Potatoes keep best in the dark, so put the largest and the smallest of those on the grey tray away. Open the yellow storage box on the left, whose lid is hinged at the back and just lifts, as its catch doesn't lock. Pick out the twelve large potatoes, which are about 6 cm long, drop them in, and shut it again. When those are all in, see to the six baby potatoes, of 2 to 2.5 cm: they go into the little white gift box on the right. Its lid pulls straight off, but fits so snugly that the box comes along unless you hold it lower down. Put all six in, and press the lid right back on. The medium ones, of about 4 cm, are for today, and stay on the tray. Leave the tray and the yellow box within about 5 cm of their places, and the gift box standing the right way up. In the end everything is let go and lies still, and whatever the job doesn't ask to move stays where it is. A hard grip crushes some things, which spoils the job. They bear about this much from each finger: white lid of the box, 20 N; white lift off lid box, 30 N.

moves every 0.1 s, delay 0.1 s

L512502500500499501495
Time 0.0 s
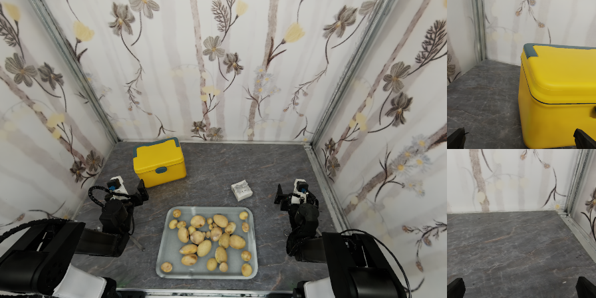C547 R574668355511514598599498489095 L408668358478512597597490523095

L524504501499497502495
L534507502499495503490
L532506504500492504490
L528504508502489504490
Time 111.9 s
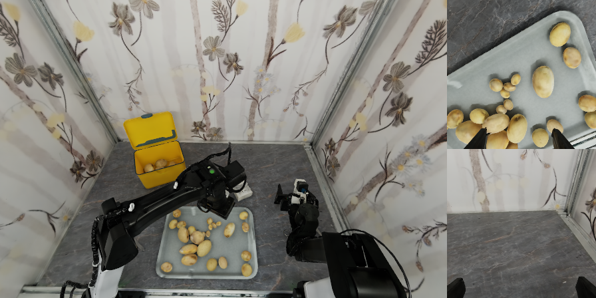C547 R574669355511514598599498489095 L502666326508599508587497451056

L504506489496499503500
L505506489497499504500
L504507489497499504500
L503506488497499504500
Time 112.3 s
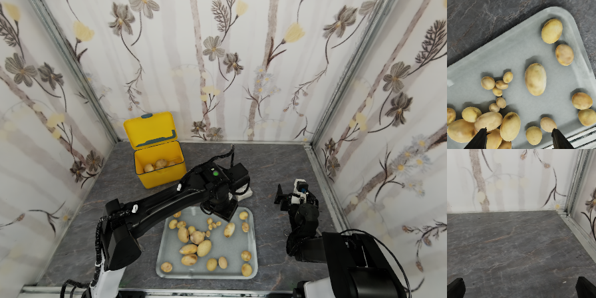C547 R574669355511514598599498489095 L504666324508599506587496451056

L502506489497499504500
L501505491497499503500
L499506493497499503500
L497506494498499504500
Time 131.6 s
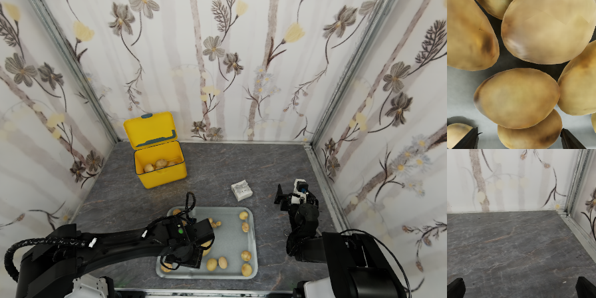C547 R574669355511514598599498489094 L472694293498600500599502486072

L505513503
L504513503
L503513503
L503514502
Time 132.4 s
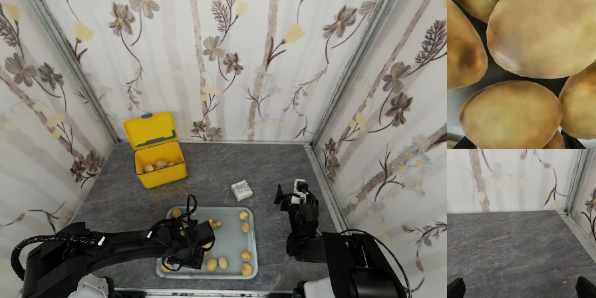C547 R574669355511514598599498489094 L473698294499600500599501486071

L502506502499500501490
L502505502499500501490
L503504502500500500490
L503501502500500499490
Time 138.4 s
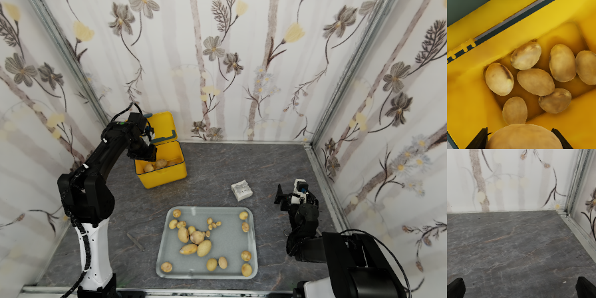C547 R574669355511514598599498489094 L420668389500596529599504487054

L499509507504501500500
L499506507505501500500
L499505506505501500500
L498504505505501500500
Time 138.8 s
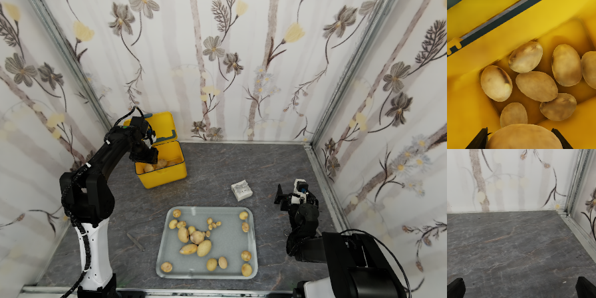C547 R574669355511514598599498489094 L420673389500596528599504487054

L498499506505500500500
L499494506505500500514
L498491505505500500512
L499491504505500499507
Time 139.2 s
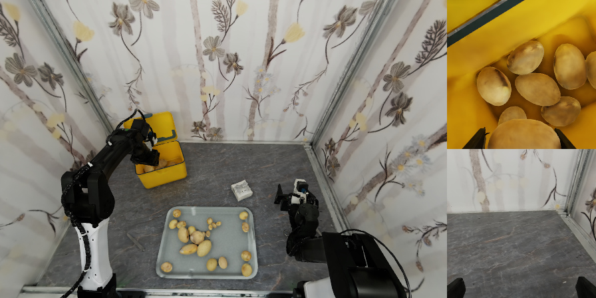C547 R574669355511514598599498489094 L420676390500596529599504486066

L499491503504500499500
L498492502504500500500
L498492501503500500500
L499493501
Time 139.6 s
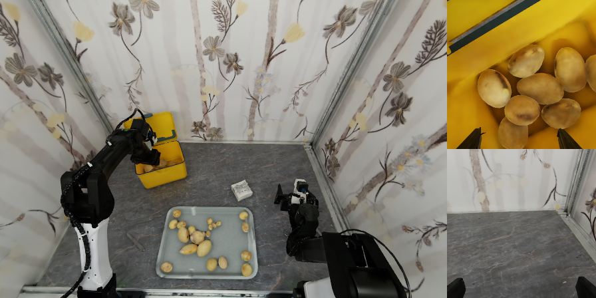C547 R574669355511514598599498489094 L420675390500595531599504487066

L499494501
L500498500
hold
hold
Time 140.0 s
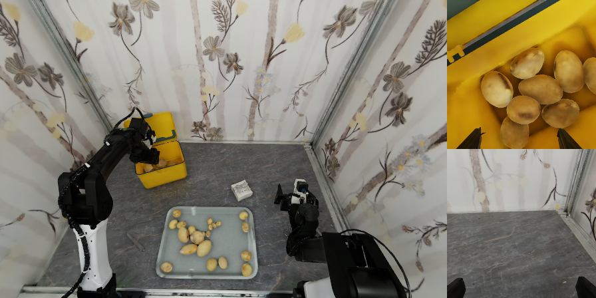C547 R574669355511514598599498489094 L420673391500594533599504487066

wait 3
L502487497499497499500
L504473494498493499500
L512465485497490498519
L520465478496487498519
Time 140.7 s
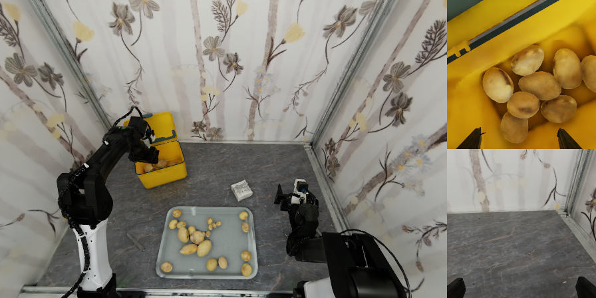C547 R574669355511514598599498489094 L420667390500594533600503491075

L527481465493486498510
L530489461493486498500
L528495459494485498500
L525500460494484499500
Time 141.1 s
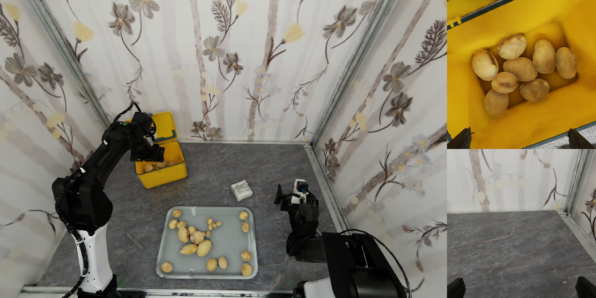C547 R574669355511514598599498489094 L430661379500596529600500500084

L523502463494483500500
L524504465494483500500
L524504464494483500500
L524504463494483500500
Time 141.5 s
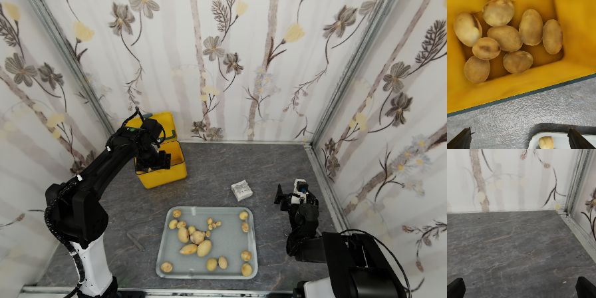C547 R574669355511514598599498489094 L439661368499597524599498512084

L523504463495483500500
L523505463495483500500
L523506463495483501500
L522506464495483501500
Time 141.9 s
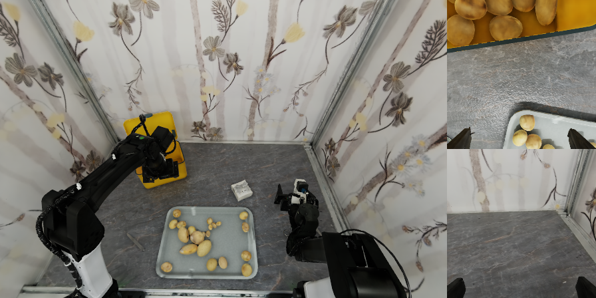C547 R574669355511514598599498489094 L447662358499598520597497523084

L522506464495483501500
L521506463494483501500
L521506463494483501500
L521507462494483501500
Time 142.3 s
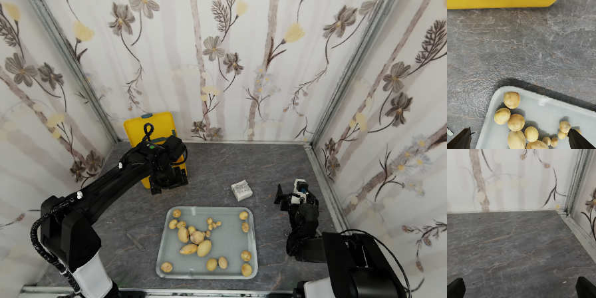C547 R574669355511514598599498489094 L456663347499599516594496534084

L521507461494482502500
L522507461494482502500
L522507461494482501500
L521507461494483501500
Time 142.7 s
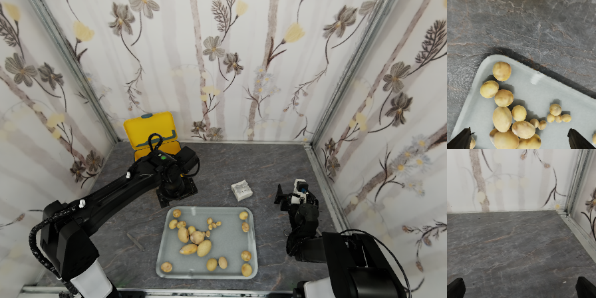C547 R574669355511514598599498489094 L465664336498599512589496546084

L520507460493483501500
L521506460493483501500
L521507460493482501500
L521507460493482502500
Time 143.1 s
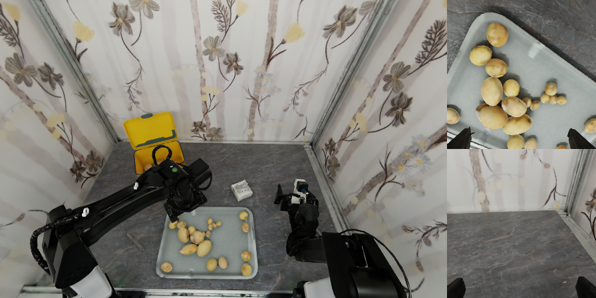C547 R573669355511514598599498489094 L475666323500600508582496558084

L512506470494486503500
L509506473494487503500
L507506475494488503500
L507507475494489504500
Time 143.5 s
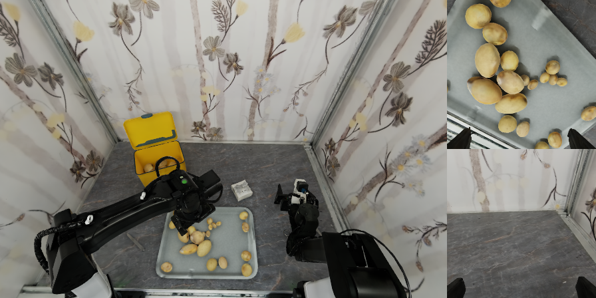C547 R573669355511514598599498489094 L481666316501600506575495566084

L505507478494491504500
L503507481494492505500
L501508484495493505500
L500508484495494505500
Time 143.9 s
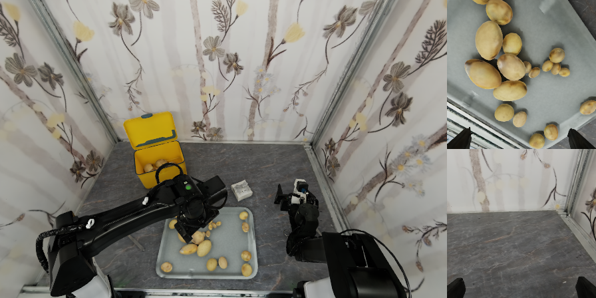C547 R573669355511514598599498489094 L484666312503600504571496570084

L501508485495495505500
L500508486495495506500
L500509486496495506500
L501509486496495506500
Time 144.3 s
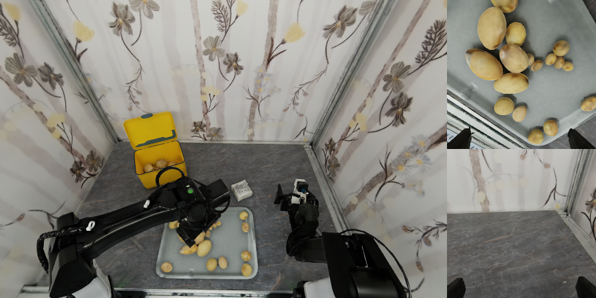C547 R573669355511514598599498489094 L486666309503600502568496573084

L499509489496496506500
L497509492496497506500
L495509494496497506500
L495509494496498506500
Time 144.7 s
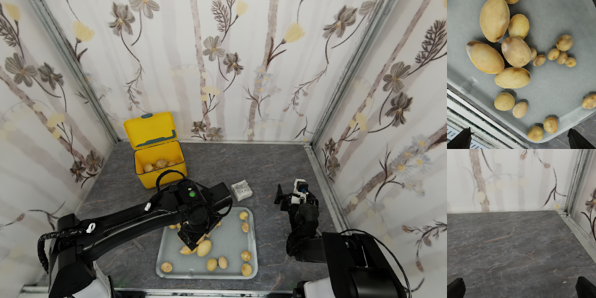C547 R573669355511514598599498489094 L487666307503600502567496574084

L495509495496498506500
L495509495496499506500
L495508495497499506500
L497505496498500504500
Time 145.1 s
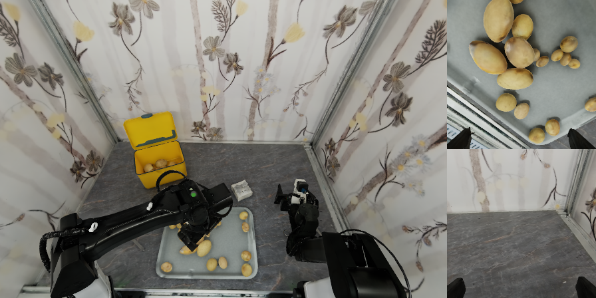C547 R573669355511514598599498489094 L487668306500600500566500575084

L498501498
hold
hold
hold
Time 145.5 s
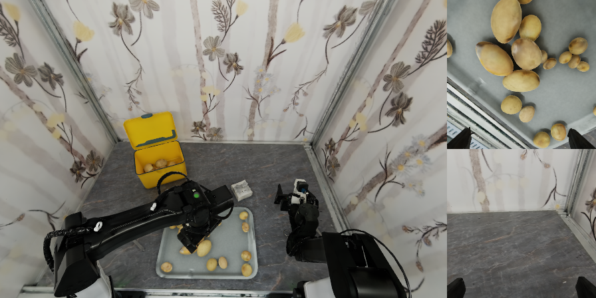C547 R573669355511514598599498489094 L486668305498600498566502575084

hold
L501499502
L501499502
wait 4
L501511499
L502521498
L502534497
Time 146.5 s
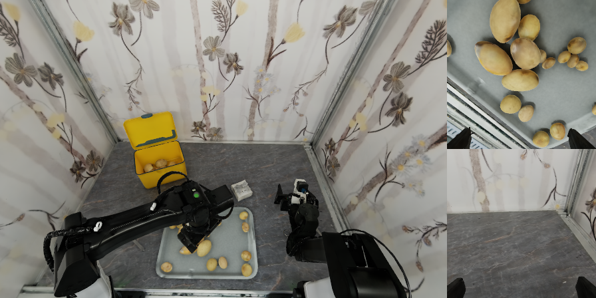C547 R573669355511514598599498489094 L486669305499600499566502575084

L502541496
L503543498
L505543500
L505540502
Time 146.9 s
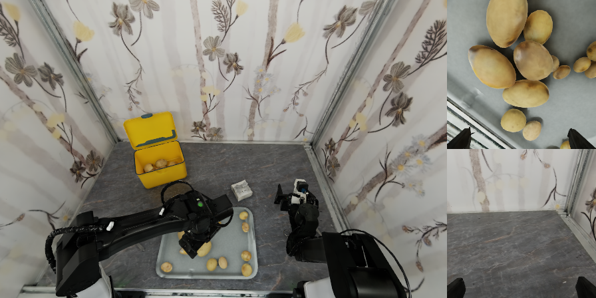C547 R573669355511514598599498489094 L485680304497600497566504575084

L506536502
L505530502
L504520501
L503517501
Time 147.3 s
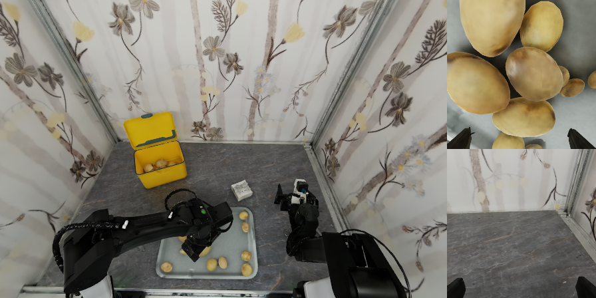C547 R573669355511514598599498489094 L486690304497600498566503575084

L501516500
L499518499
L498518498
L498516498
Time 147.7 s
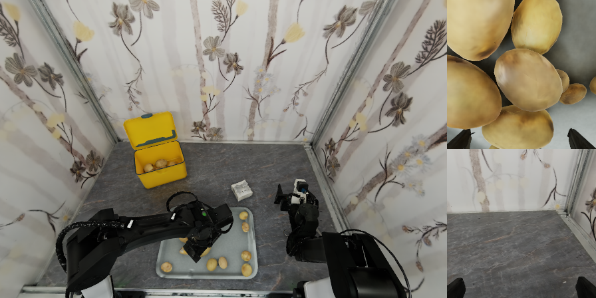C547 R573669355511514598599498489094 L487694304499600499566502575084

L498515498
L497515497
L497514497
L497511497
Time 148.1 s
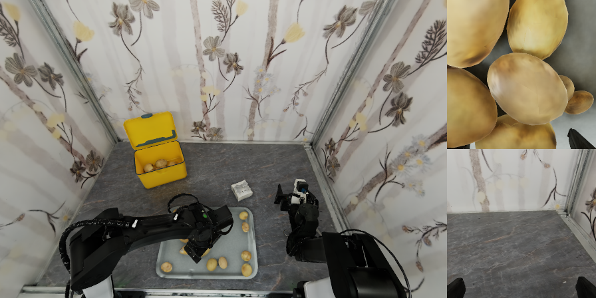C547 R573669355511514598599498489094 L487697305499600499566501575084

L497508497
L497506497500499501495
L496506497500499502495
L496505497500499502490
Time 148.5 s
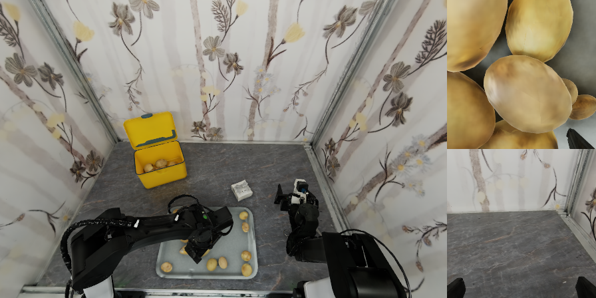C547 R573669355511514598599498489094 L487698304499600499566501575081

L498504499500500501490
L498502499500500501490
L500501500500500500490
L500500500500500500490
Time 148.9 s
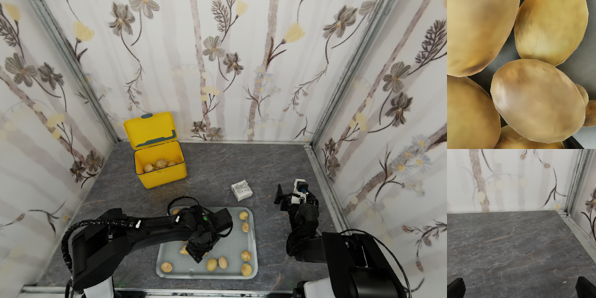C547 R573669355511514598599498489094 L487699304498600499566502575067

L500500500500500500490
L500500500500500500490
L500500500500500500495
L500500500500500500495
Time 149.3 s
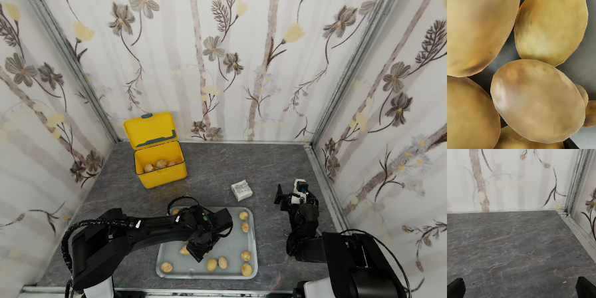C547 R573669355511514598599498489094 L487699304498600499566502575062

L500500500500500500495
L500500500500500500505
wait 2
L500485500
L500471500
L497449506503500499500
L496429512506500498500
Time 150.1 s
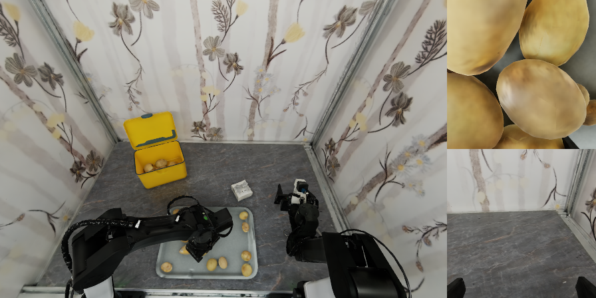C547 R573669355511514598599498489094 L486696304496600498566504575062

L489428523508500497500
L482437530508501498500
L473458535506501500500
L471470536505502501500
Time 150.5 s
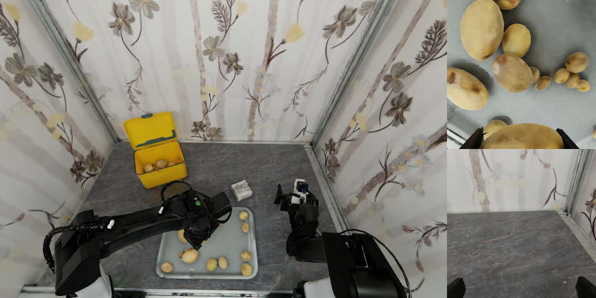C547 R573669355511514598599498489094 L485680311500600505564496576062

L475473537506503500500
L479471539507504498500
L481470540508504497500
L481472541508504497500
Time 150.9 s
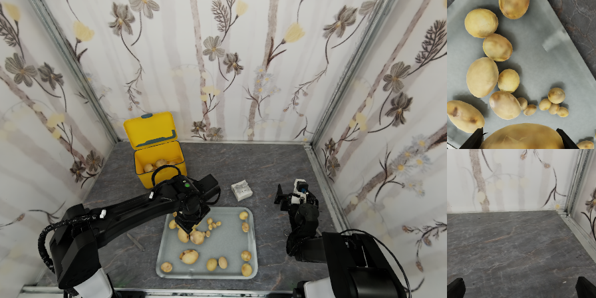C547 R573669355511514598599498489094 L477676323498600508563495577062

L481473541508504497500
L481473541508504498500
L481475541508504498500
L481478541508504499500
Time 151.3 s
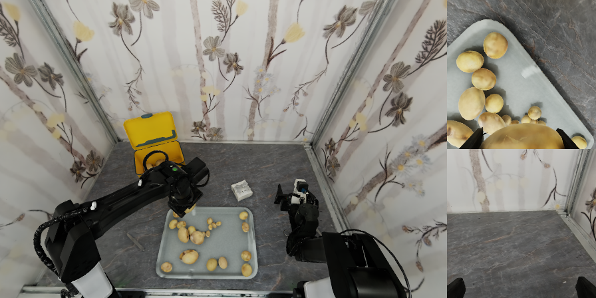C547 R573669355511514598599498489094 L471670335501599514563488577062

L481480542507504499500
L481480542507504499500
L481479543508504499500
L481479542508504499500
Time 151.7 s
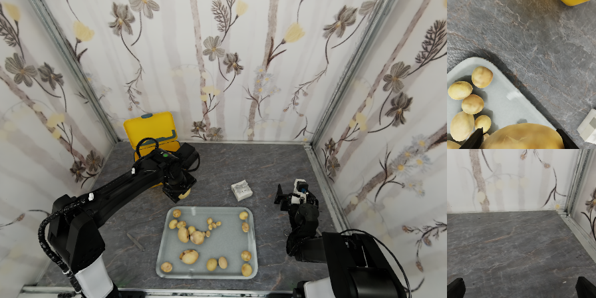C547 R573669355511514598599498489094 L464666349502598520563483576062

L482479542508504499500
L482479543508504499500
L481479543508504499500
L481480543508504498500
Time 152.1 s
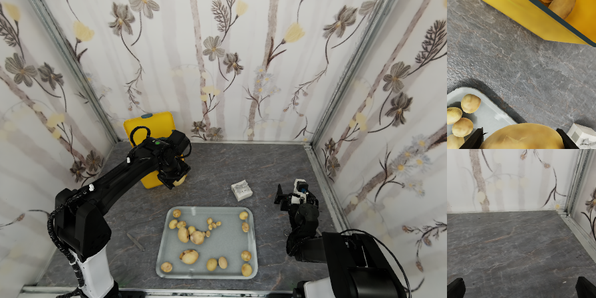C547 R573669355511514598599498489094 L458663360502597524563480575062

L481482542508504498500
L482484542507504498500
L483486543507504497500
L483487543508505497500
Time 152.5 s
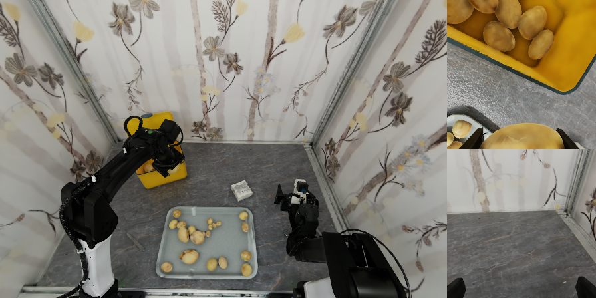C547 R573669355511514598599498489094 L451661373502596529563476574062

L482489542508504497500
L482489543508504497500
L484494543509504497500
L485499541509504497500
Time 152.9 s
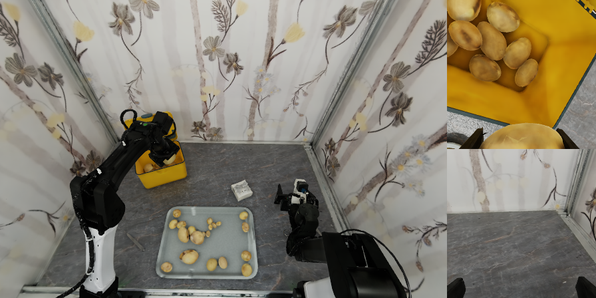C547 R573669355511514598599498489094 L445661386503594533563472573062

L491498529507504498500
L495501526509504498500
L498502523510504497500
L498504522510504497500
